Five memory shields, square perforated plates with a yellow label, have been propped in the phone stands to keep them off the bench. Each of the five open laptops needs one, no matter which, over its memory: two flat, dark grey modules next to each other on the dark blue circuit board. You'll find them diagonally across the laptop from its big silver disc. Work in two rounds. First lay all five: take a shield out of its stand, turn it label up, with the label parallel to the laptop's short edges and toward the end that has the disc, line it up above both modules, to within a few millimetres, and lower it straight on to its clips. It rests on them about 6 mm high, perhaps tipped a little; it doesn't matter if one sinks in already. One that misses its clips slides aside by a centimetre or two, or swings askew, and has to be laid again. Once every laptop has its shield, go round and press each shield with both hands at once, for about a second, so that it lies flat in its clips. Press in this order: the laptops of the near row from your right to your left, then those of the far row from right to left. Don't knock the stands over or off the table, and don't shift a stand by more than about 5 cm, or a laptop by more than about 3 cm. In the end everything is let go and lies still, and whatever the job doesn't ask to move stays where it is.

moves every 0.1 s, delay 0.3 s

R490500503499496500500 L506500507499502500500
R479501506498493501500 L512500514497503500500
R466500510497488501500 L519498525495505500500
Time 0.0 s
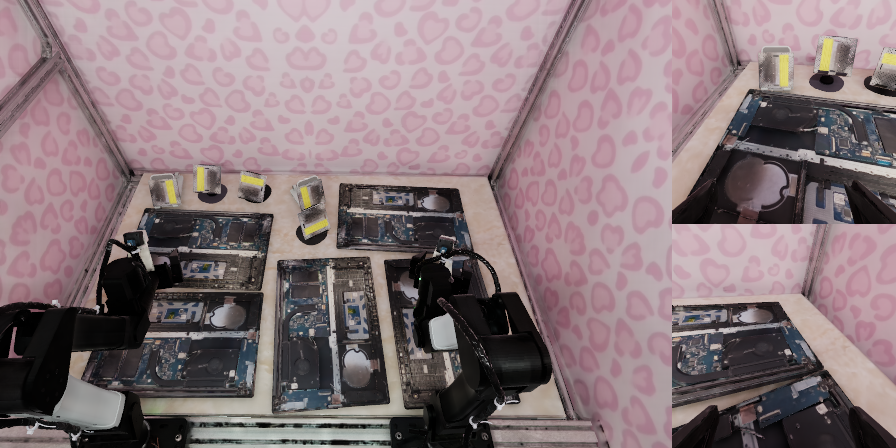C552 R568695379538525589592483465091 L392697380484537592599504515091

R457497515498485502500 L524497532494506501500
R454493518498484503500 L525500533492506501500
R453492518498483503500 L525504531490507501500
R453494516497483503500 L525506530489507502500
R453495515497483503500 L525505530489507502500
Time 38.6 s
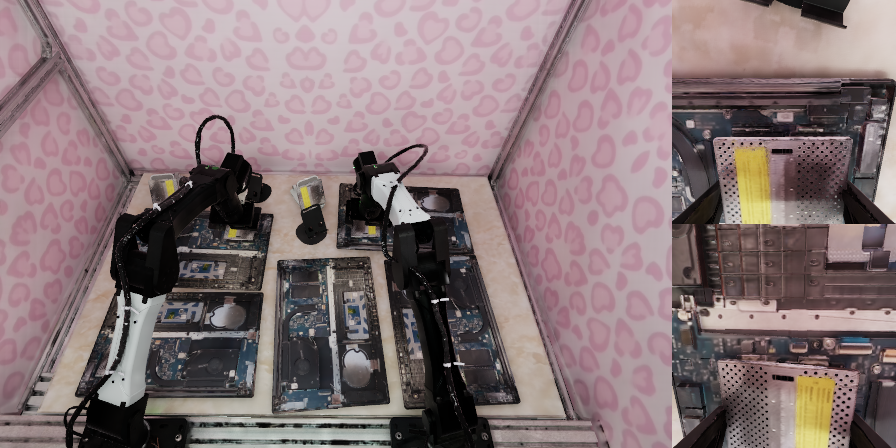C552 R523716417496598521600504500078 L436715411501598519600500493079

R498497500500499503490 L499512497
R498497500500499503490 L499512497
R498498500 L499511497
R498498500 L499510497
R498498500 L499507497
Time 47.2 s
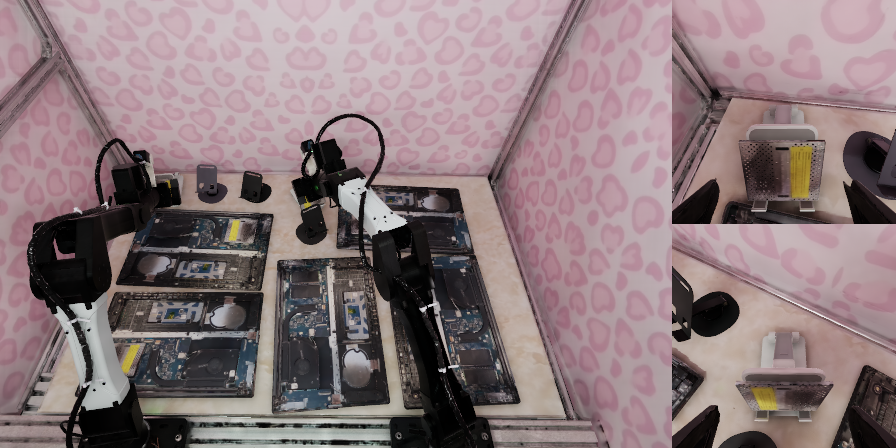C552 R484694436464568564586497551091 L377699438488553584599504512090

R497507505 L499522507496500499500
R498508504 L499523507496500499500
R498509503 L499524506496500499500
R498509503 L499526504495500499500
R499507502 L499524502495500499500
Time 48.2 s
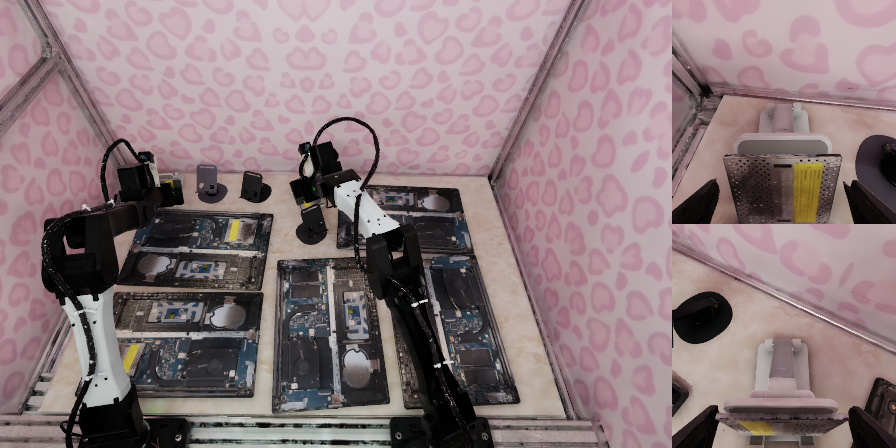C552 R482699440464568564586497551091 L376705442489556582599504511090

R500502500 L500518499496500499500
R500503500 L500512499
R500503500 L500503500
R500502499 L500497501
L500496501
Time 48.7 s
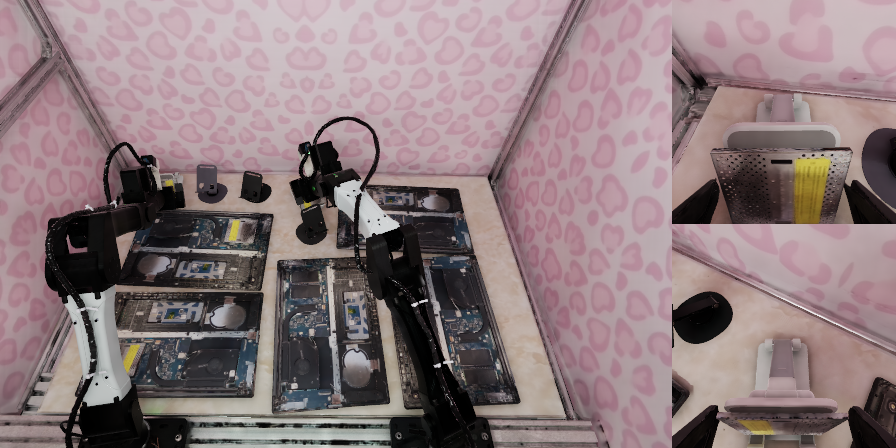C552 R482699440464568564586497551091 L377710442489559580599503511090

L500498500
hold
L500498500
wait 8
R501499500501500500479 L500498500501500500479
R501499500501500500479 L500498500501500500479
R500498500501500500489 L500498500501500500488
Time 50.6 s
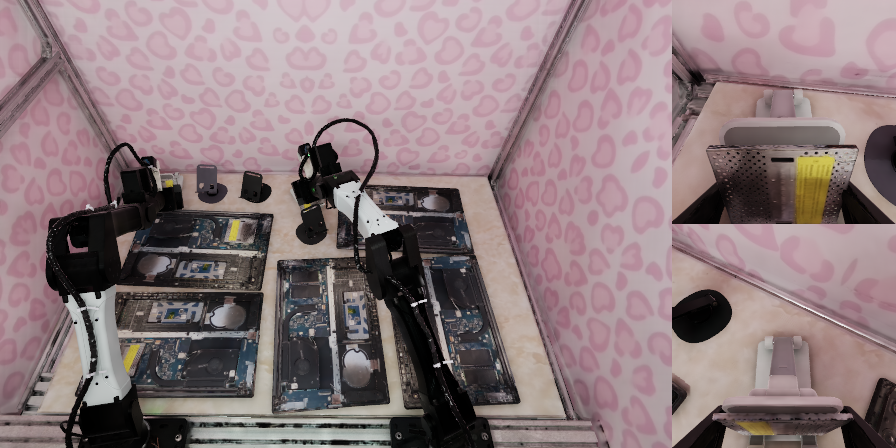C552 R482700440464568564586497552079 L376711442489559580599503511079

R501484499 L499487504
R501477499 L499480507
R502468496 L499471507
R503461496 L499465506
R514464492499501499490 L507464496498502502490
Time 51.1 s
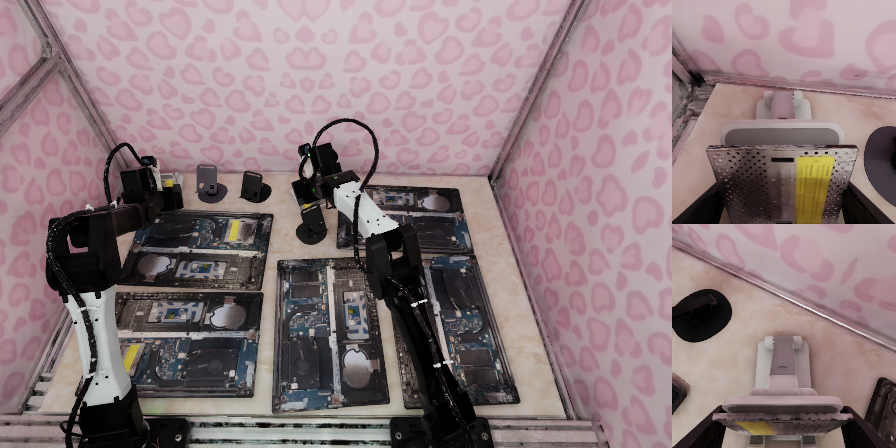C552 R482699439465569563586497552079 L376710442489559580599503511079

R525459491498503498490 L515461488496505503490
R537459493497504497490 L525462482495508505490
R546464495496506496490 L532468478494511506490
R554474497495507494490 L539481475491514506490
R543482497496506495490 L533496478490512505490
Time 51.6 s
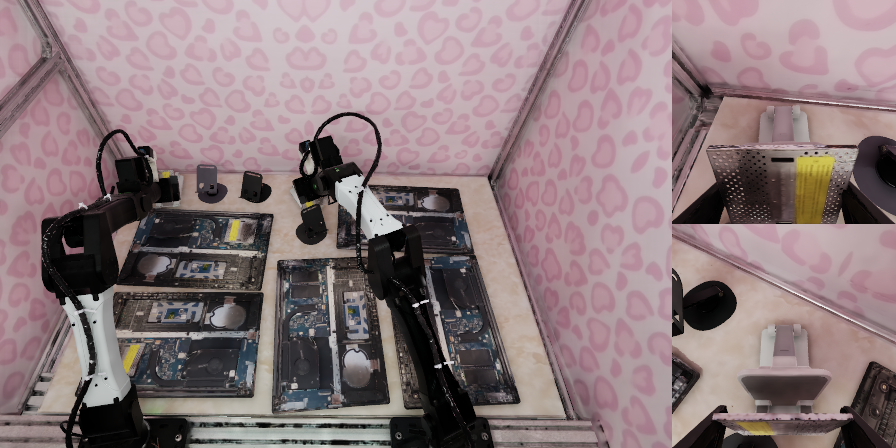C552 R484695436467573559586497552079 L377701442489559580599504510079

R540486494495505495490 L531502477489512505490
R540486491494505495490 L531502474489512506490
R544485489493505495490 L535498471489514507490
R536484491495504496490 L528493477492511506490
R541483491495505495490 L531491478493512506490
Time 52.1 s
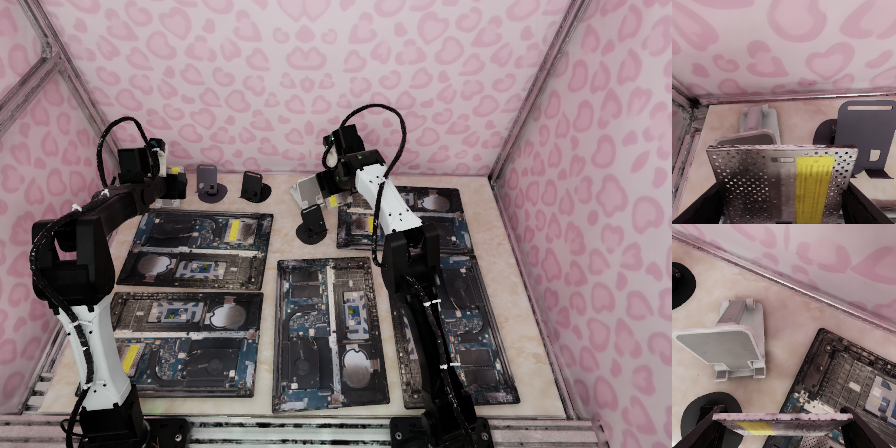C552 R501692434476580555589496545079 L388693436496564577599511496079

R543483489494506495490 L532495476492513506490
R545484486493506495490 L534499471489514506490
R537482488495505496490 L529499475490512505490
R539484485494505496490 L530499475491512505490
R539487482493505496490 L530499473490512506490
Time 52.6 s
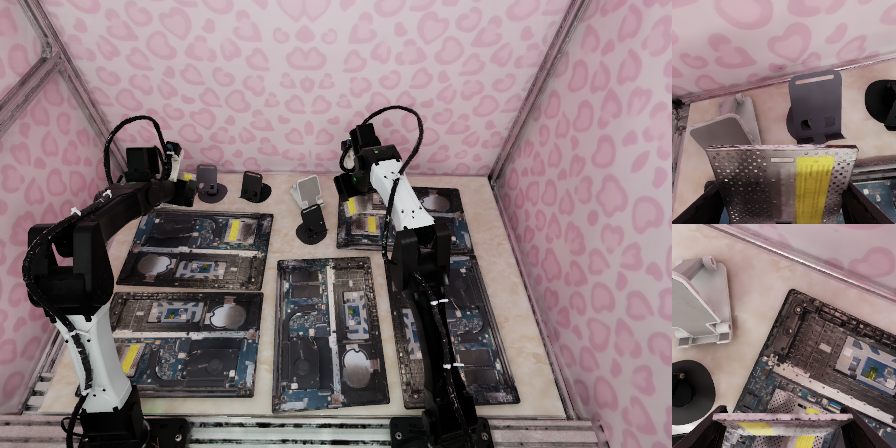C552 R515694430484588546591495540079 L398691429502569572597517481079

R543490479491505495490 L533500471489514507490
R537492481492504496490 L529500474491512506490
R538497478490504495490 L528500474491512506490
R538500474489504495490 L528500473491512506490
R541501470487505495490 L531501470489513507490
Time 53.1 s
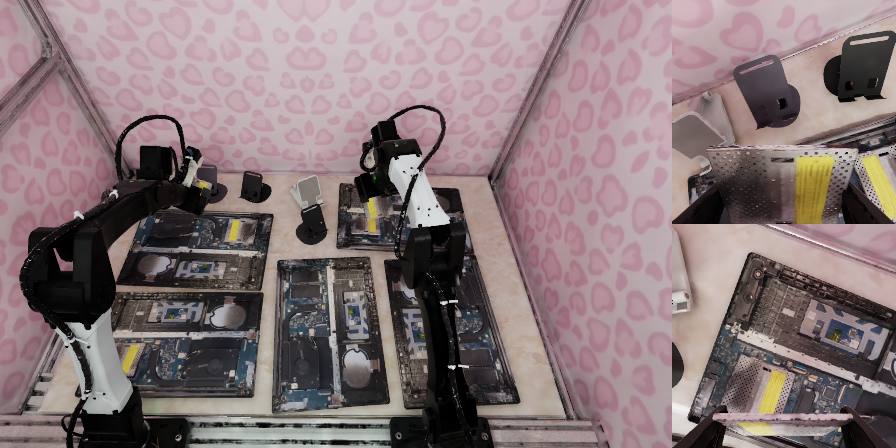C552 R531692425492592538594494534079 L410690422508576565591521464079

R535498475489505496490 L526501474491511506490
R536498474489505496490 L528500473490512507490
R535499471488504497490 L529499472490513508490
R535500468488504497490 L531497471490513508490
R534499468488504497490 L535495470491515509490
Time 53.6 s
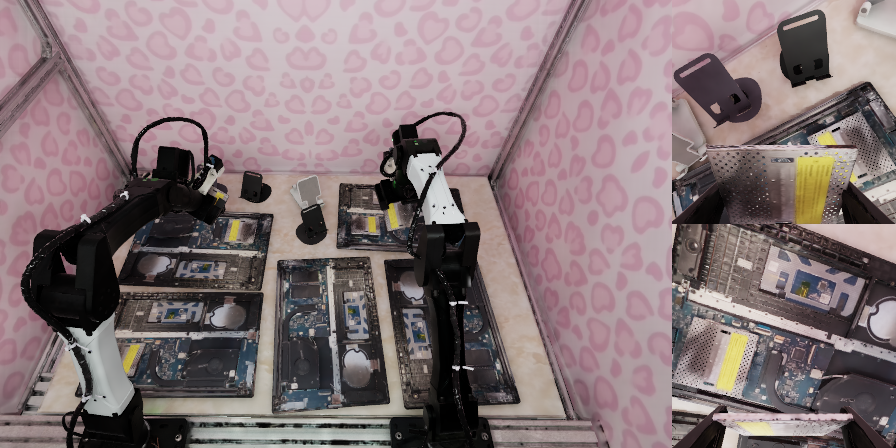C552 R544695418498597526596494529079 L421691415513582556583522449079

R531499470489504497490 L535495469490515509490
R524497475490503498490 L530495471491514509490
R522499474490503498490 L529497470490514510490
R523499472489503498490 L530502469489514510490
R522500472490503498490 L527505470489513510490
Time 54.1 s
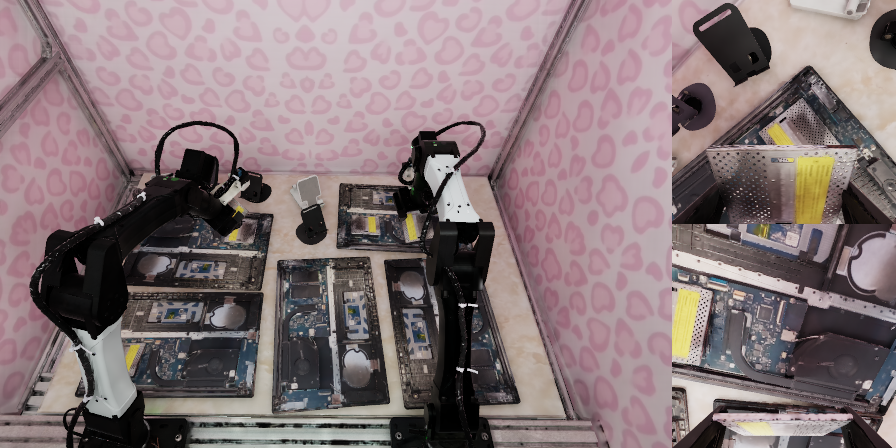C552 R555697410502599514597495524079 L436692406516588545570522432079

R522499472490503498490 L529511468488514511490
R522498471490503499490 L528518467486515512490
R520497473490503499490 L526521469486514512490
R520499471489503499490 L527525468485514512490
R520500469489503499490 L526526466485514513490
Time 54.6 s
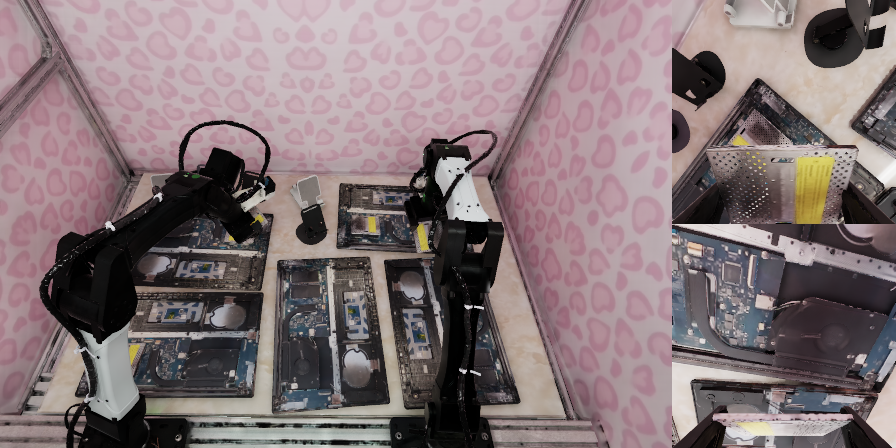C552 R562700403503600505598496521079 L449690398517591537555523419079

R518500469489502499490 L524523468485513513490
R519499469489503500490 L525524466485514513490
R519498469489503500490 L525525465485515513490
R517499469489503500490 L522525465486514513490
R517500467488503500490 L522527464485514514490
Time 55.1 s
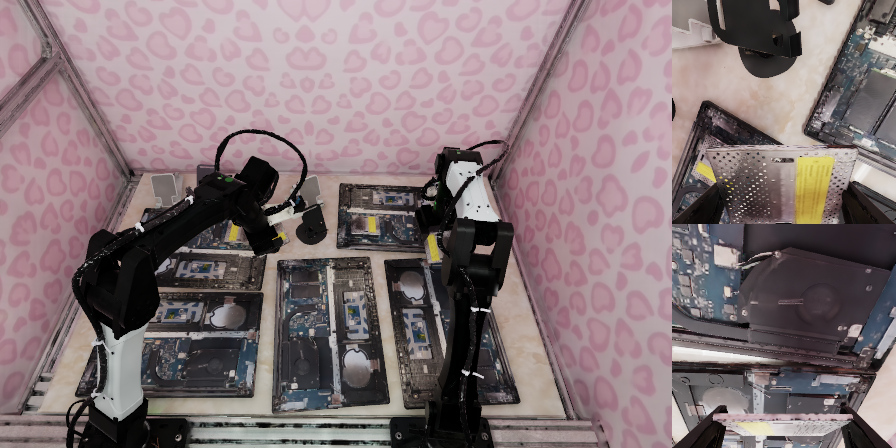C552 R569702396504600496598497517079 L464694390515596525537518409079

R515500467488502500490 L521527465486514514490
R515499467488502500490 L519526466486514514490
R511497473490501500490 L509522471488510513490
R510498474490502500490 L504522474489508512490
R509500474490501501490 L500521476490507511490
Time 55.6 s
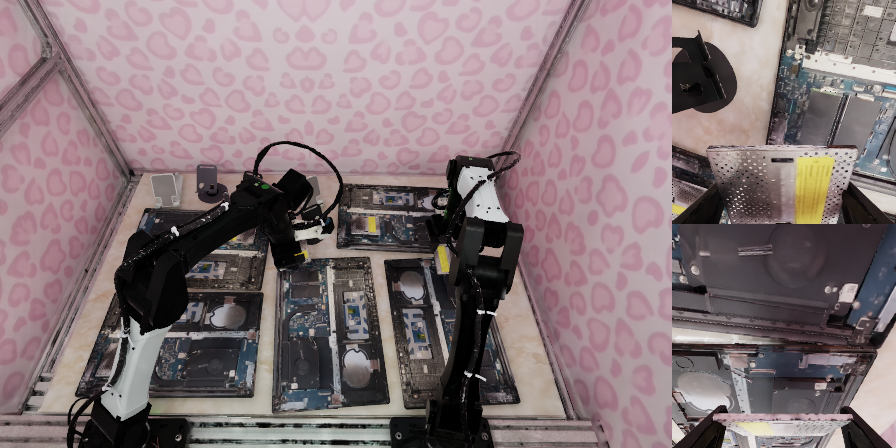C552 R574704389503599488599498514079 L476700382511598515520513403079

R509502472490502501490 L500522478490507511490
R509501474490502501490 L500522479490506511490
R508499478492501501490 L500520479491506510490
R507497482493501500490 L498518479491505510490
R505497482493500500490 L495516480492504509490
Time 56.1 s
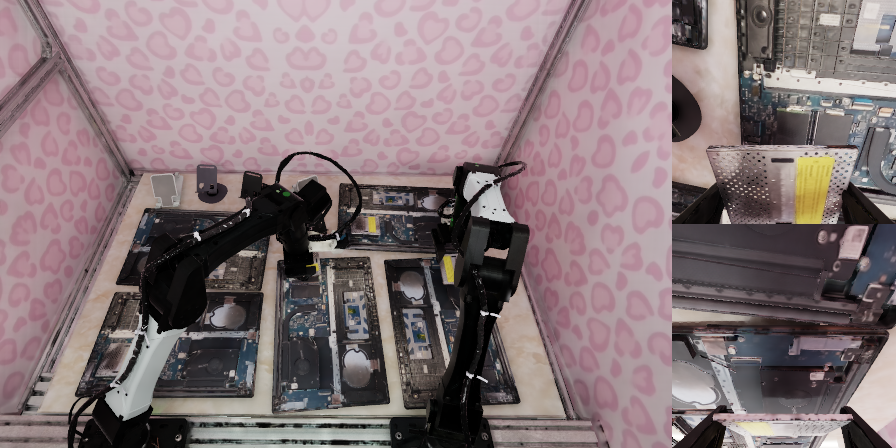C552 R577707383502598481599500511079 L483704377507599509510508401079

R505499484494500500490 L494517483493503509490
R504501485494501501490 L493519484493503509490
R504502487495501501490 L493522484493503509490
R504500488495501501490 L492521485493503509490
R503498489495500501490 L491518486493502508490
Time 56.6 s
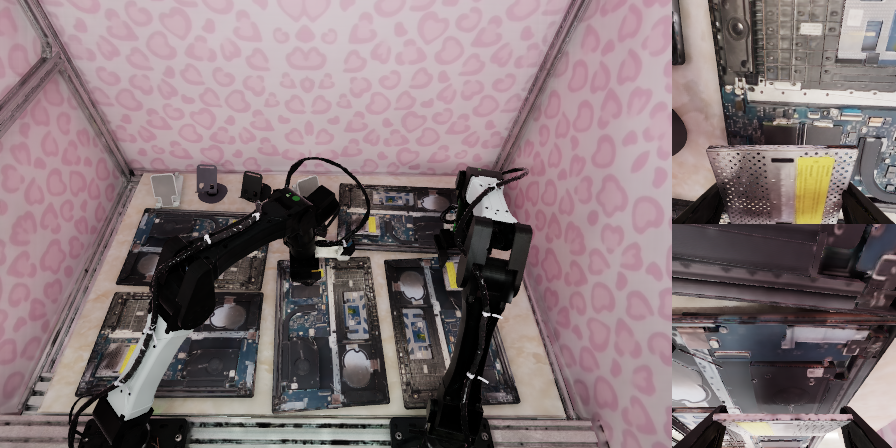C552 R579709380502597477599500511079 L485706375505600507506506400079

R502496489495500501490 L491516486493502508490
R502496489495500501490 L491516486494502508490
R502496489495500501490 L491515486494502508490
R502496489495500501490 L491515486494501508490
R501496489495501500490 L491514486494501507490
R500496491496500500490 L492510489495501506490
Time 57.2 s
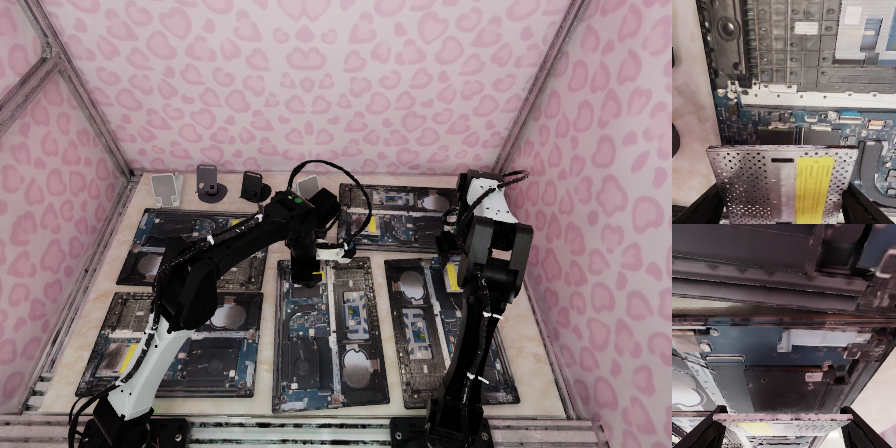C552 R580710379502597477599500510079 L486708375504600506504505400079

R500497493 L493504493497500504490
R500498496 L495501496498500502490
R500499499 L498499499
hold
hold
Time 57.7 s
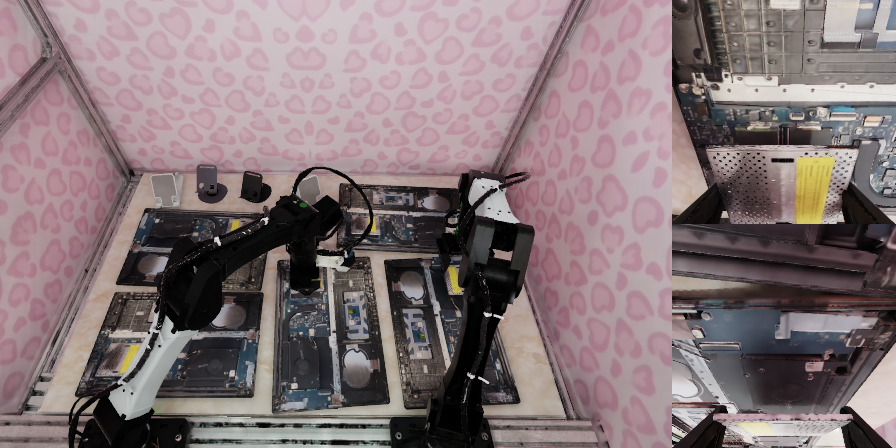C552 R580710377502596473599501510079 L484712371498600501503501400079

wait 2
R500502501 L500502501
R500504501 L500504501500500500490
R500507501 L499508500
R500510501 L498511500499500502490
R500511502 L498513500
R500509503 L499510501
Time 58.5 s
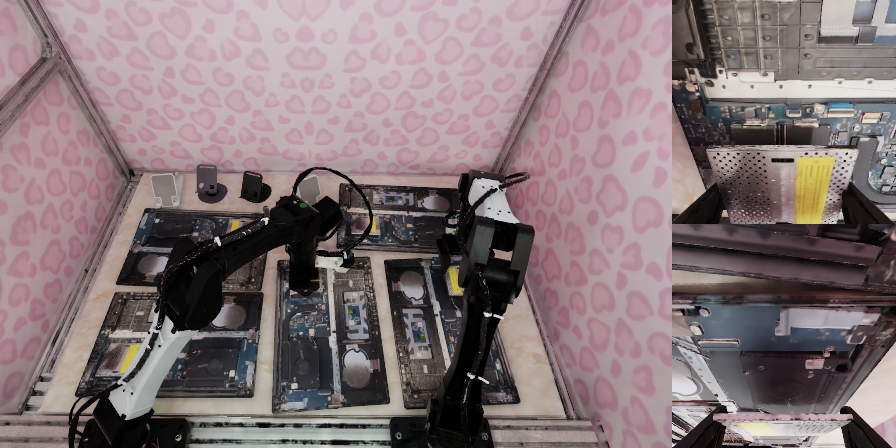C552 R580710376502596472599501510079 L483712371498600500503500400079

R500509504 L499508501
R500510504 L499507501
R500510503 L499508501
R500511503 L500507502
R500510503 L501505503
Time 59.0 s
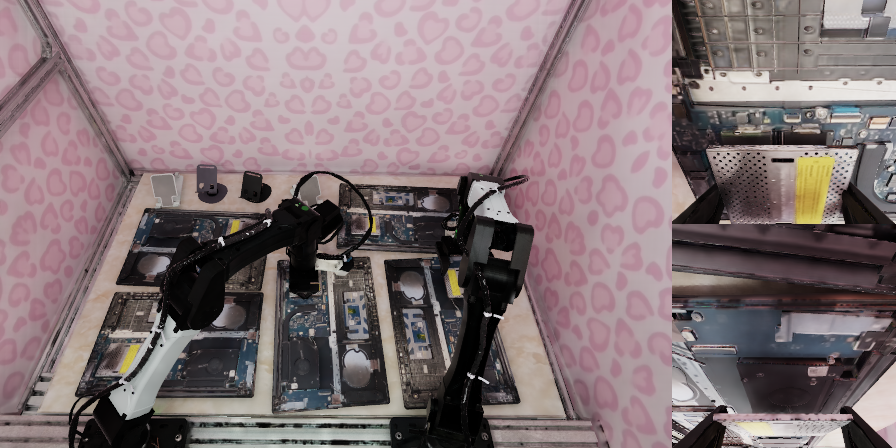C552 R580712376502596472599501510079 L483715370496600499503499400079

R500509503 L501505502
R500509502 L500505501
R500508502 L500504501
R500508502 L499504500
R500507502 L499504500
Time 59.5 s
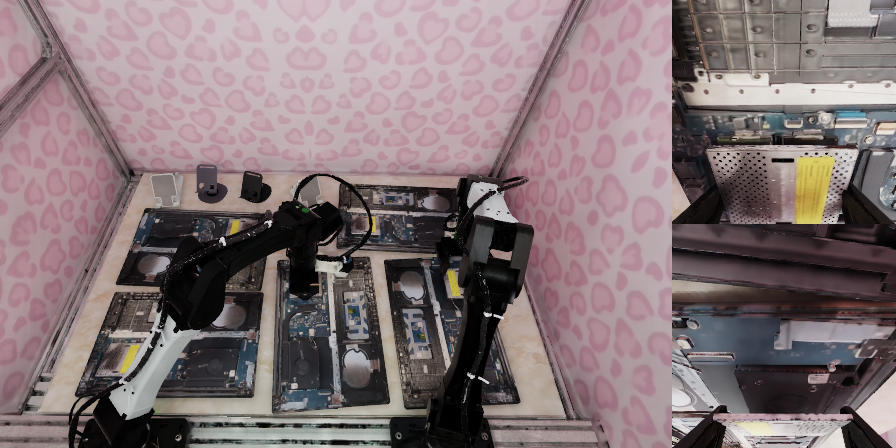C552 R580713376502596473599501510079 L483716371496600499503499400079

R500506501 L499503500
R499505500
R499505499
R499504499
R499504499
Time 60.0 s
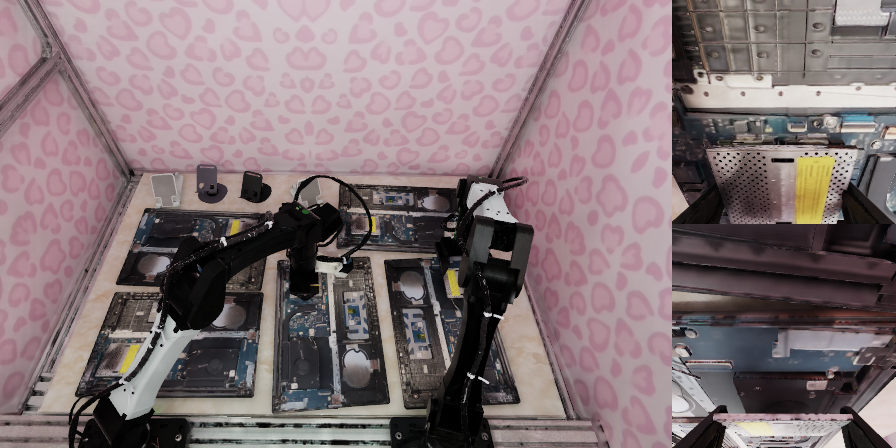C552 R580714377502597474599501510079 L483717371496600500503500400079

R499504499
R499504499
R499503499
hold
hold
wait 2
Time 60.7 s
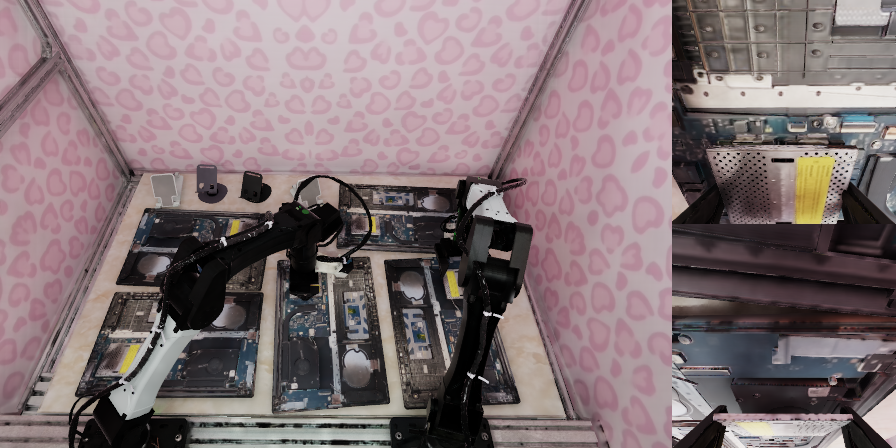C552 R580715377502596473599501510079 L483717371496600500503500400079

R500500500500500500514 L501501499500500500514
R500500500500500500513 L501501500500500500513
R500500500500500500510 L500500500500500500510
L501498502
R500496500 L502495502
R500493500 L502493502
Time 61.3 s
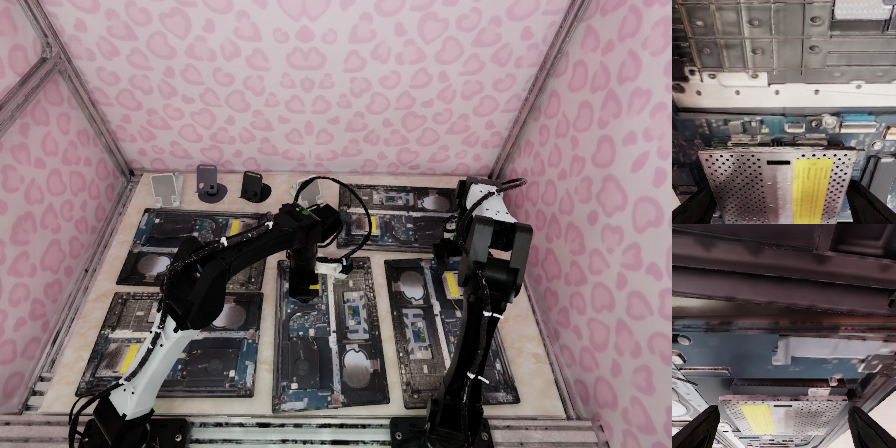C552 R580715377502596473599501510091 L482718370495600499503499400090

R500485498501500501500 L502486502
R500476497503500501500 L501479502
R500469494510500501500 L501471502
R501463491516500501500 L500467500
R502464491520500501500 L499469499
R504472499521500500500 L498474498
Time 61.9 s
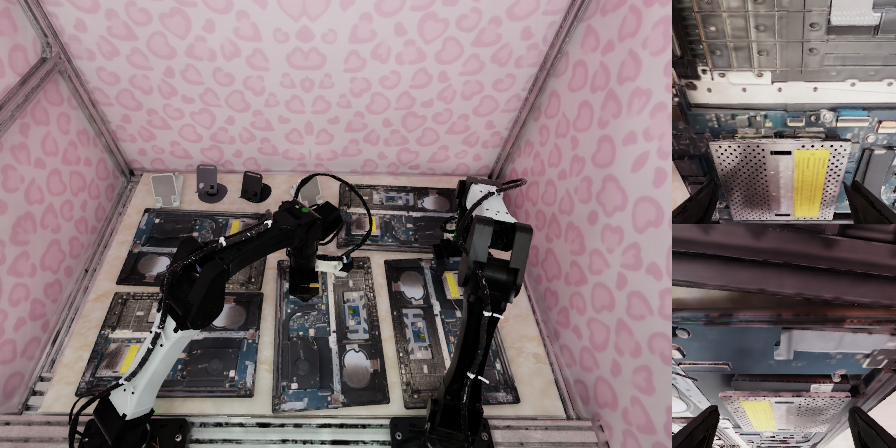C552 R580714376502596472599501510091 L483715371496600500503500400090

R503484505519500500500 L497481497
R502491507515500501500 L498484497
R501491507514499501500 L498487498
R502489509513500501500 L499491498
R502487507514500500500 L499492499
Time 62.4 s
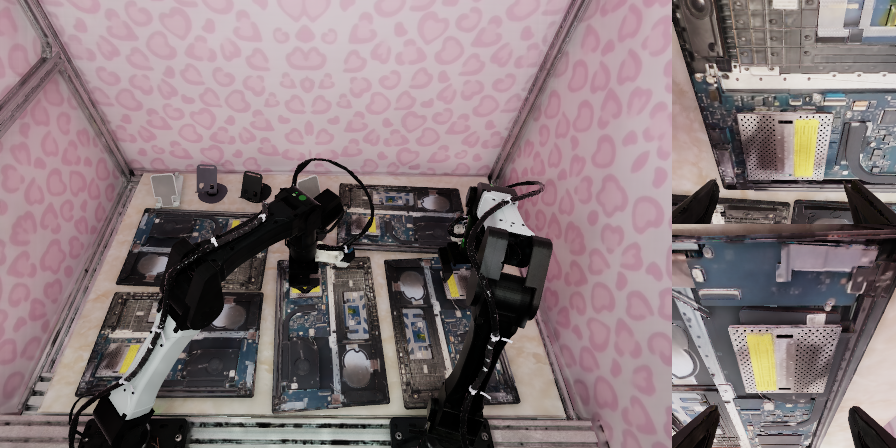C552 R580707369501599485599500510091 L483706371497600501503501400090

R502488507515500500500 L500492499
R501489506513500500500 L500492500
R502488509511499500500 L500494500
R502488512510499500500 L499497499
R502489510509500500500
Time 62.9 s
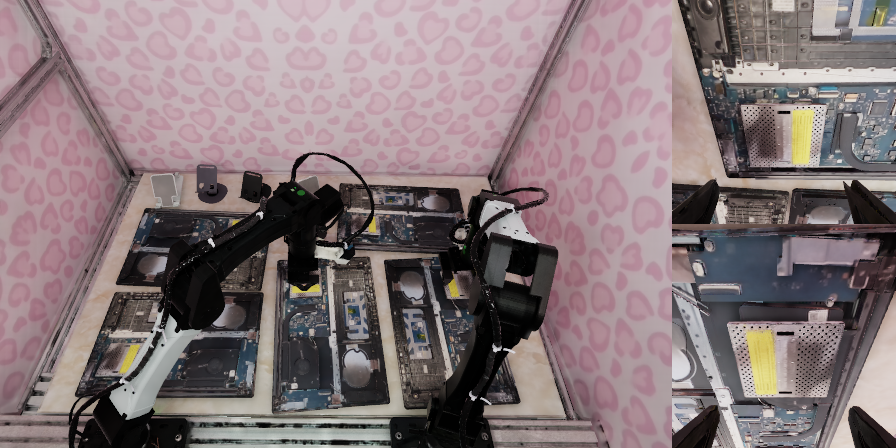C552 R580707367501600493600500510091 L483702371496600500503500400090

R501488508508500501500
R501488507507500501500
R501488506506500500500
R500493505504500500500
R500497503
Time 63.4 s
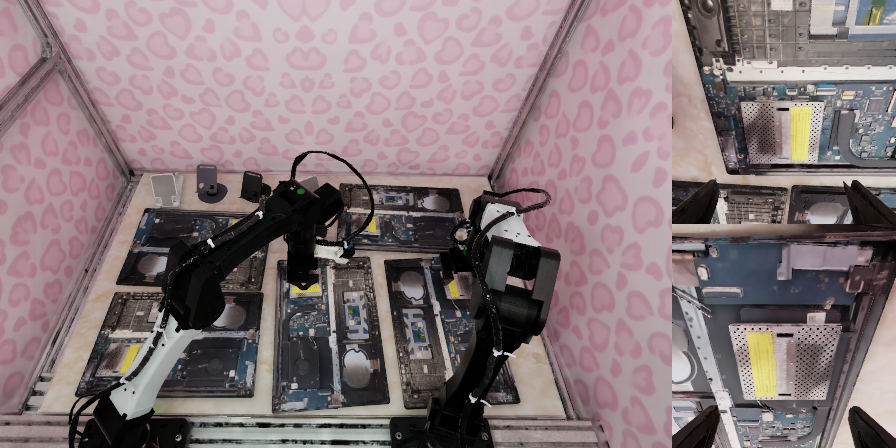C552 R580706368500600498599500510091 L482701371496600500503500400090

hold
hold
hold
hold
hold
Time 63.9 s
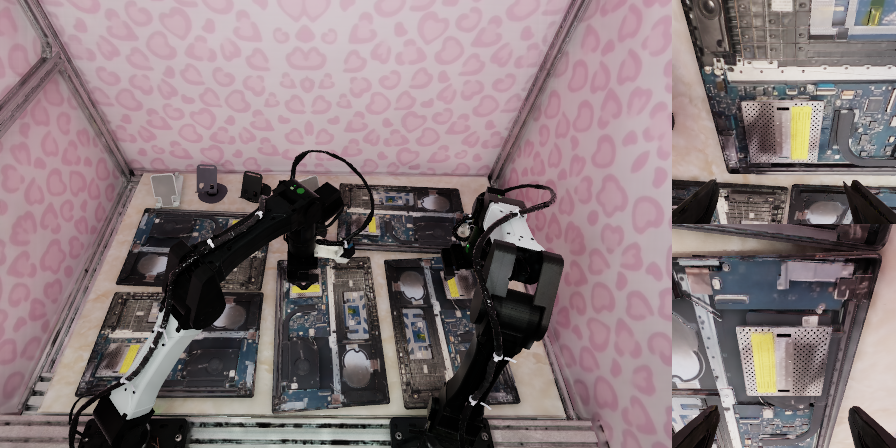C552 R580704370500600502599500510091 L483701371496600500503500400090

R500506501
R500512502
R500519503
R499523502
R499525502
R499525501
R498523500
R498521500
R498520500497499500500
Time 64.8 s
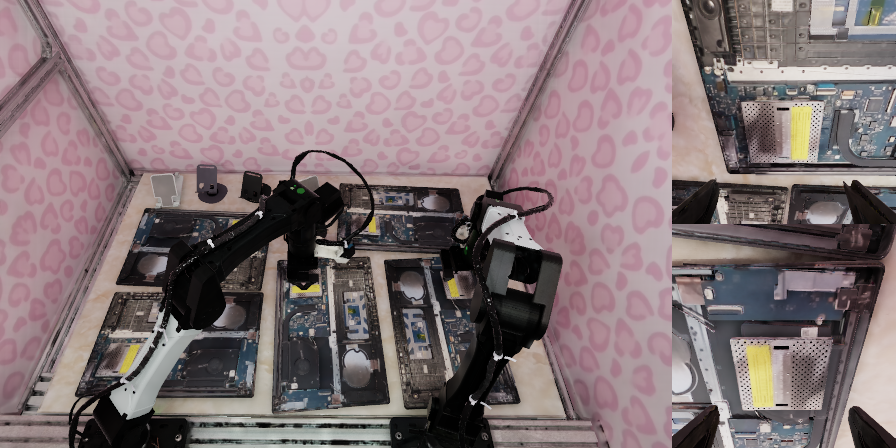C552 R581708371501600504599499510091 L483701371496600500503500400090

R498520499497499500500
R498520497497499501500
R498519497497500501500
R498516497497500501500
R497514498497500501500
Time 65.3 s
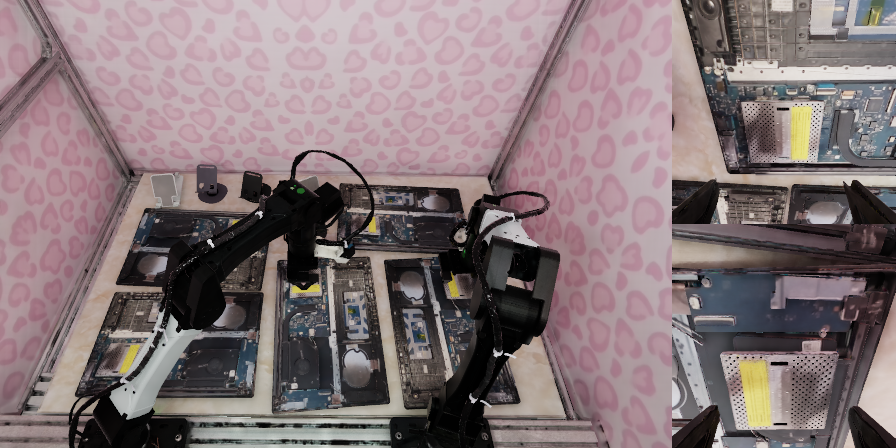C552 R581712371501600505599499511091 L483701371496600500503500400090

R497513497496500501500
R497512497496500501500
R497512496496500501500
R497511497496499501500
R498509497497500500500
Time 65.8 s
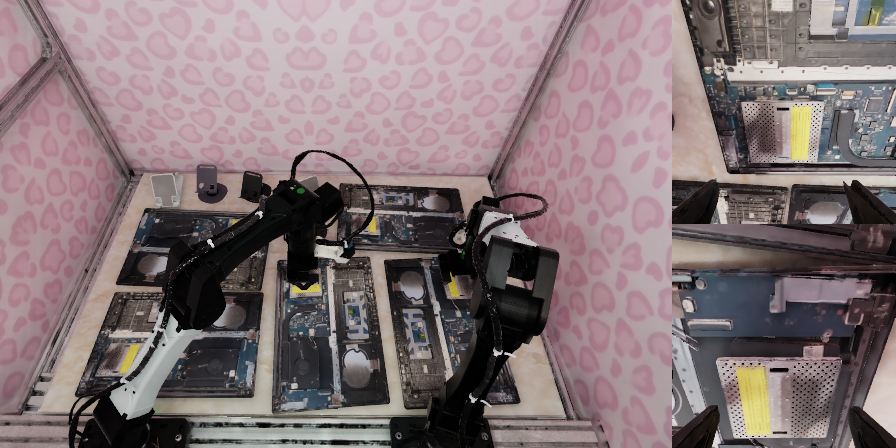C552 R581713372501600505599498511091 L483701371496600500503500400090

R499506498
R500502499
hold
hold
R500501499500500500478
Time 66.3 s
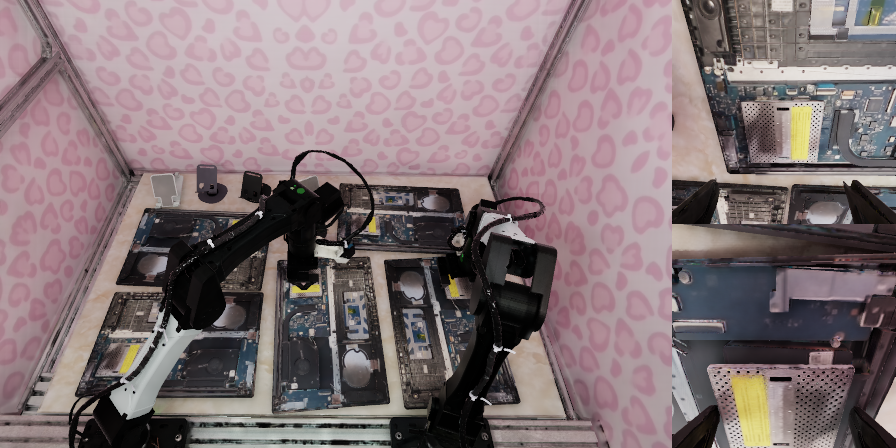C552 R581716371500600502599500511091 L483701371496600500503500400090

R500500499500500500478
R499500498499500500489
R499500498499500500491
R499500498499500500491
R499500498499500500491
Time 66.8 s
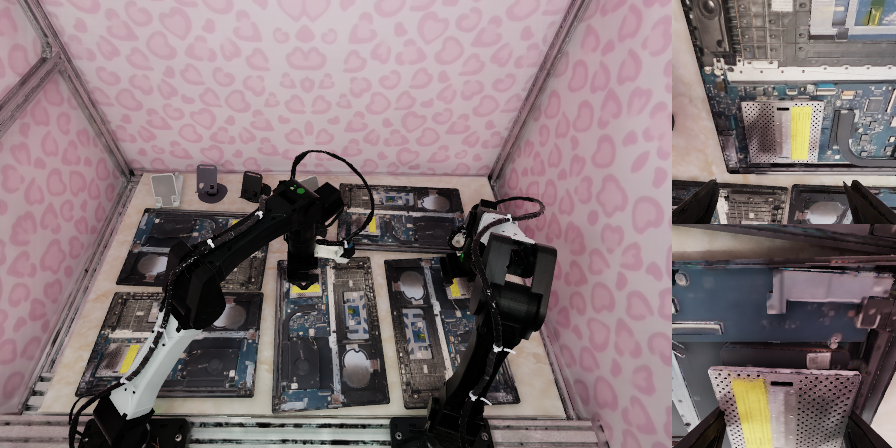C552 R581716371501600502599499511079 L483701371496600500503500400090

R499495498
R498491498
R499484495500503500490
R499476491500507501490
R499471483500514501490
R500467478502520500490
R500468475503525500490
R502472472503528500490
R504477472502529500490
